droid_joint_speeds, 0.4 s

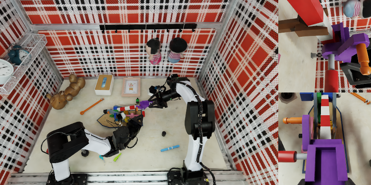R joints 6 113 93 -67 -56 -87, 372 -133 171, -4 82 -56, 100 5 0, 40. L joints -63 108 39 62 -30 -84, 290 -76 145, 84 -54 -11, 1 -18 98, 26. Camera -133 -64 879, 64 0 -77, -1 -100 -1

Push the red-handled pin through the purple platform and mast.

[0.00, 0.00, 0.00, 0.00, 0.00, 0.00, 1.00, -0.03, -0.04, -0.07, 0.04, -0.03, -0.01, 0.73]
